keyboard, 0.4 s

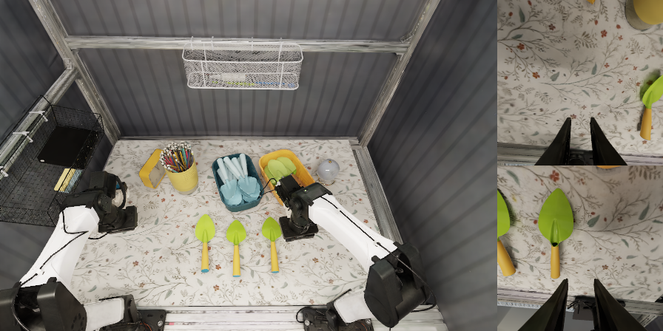R 147 780 331, 1 100 4, 98 -1 18, 39. L -377 766 360, 1 97 24, 99 -5 16, 28. Camera 893, 0 79 62, 100 0 0

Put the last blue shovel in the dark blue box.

R> d50 r4 i1 e4 L> x1
